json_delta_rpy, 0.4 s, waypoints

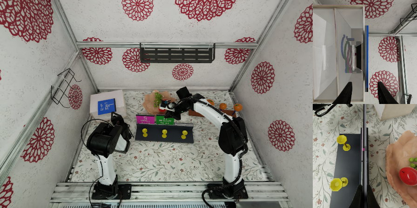R 389 7 152, 4 67 -74, 100 -6 0, 6. L 406 343 133, 83 56 0, 0 0 100, 39. Camera -115 75 894, 63 -1 -78, 0 -100 0

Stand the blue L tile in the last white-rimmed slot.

{"right": {"position": {"x": 0.0, "y": 0.0, "z": -9.6}, "rotation": {"roll": -0.1, "pitch": -0.1, "yaw": 0.0}, "grip": 0.00}, "left": {"position": {"x": 21.6, "y": 14.6, "z": 2.9}, "rotation": {"roll": -0.1, "pitch": 0.0, "yaw": 0.3}, "grip": 0.41}}
